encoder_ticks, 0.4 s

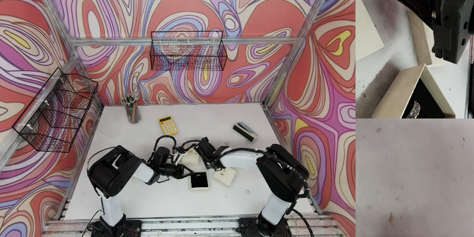R joints 42 102 53 -25 30 19, 314 -144 23, 52 -22 -83, 21 -90 37, 2. L joints -37 106 32 40 47 -33, 228 -15 44, 2 -92 -39, -49 -35 80, 0. Camera -116 48 845, 66 0 -75, -2 -100 -1
2525,3207,2650,1766,2393,2263,2,1627,3258,2410,2503,2583,1674,0

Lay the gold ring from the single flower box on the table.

2532,3198,2654,1751,2395,2270,18,1626,3253,2410,2480,2580,1674,0
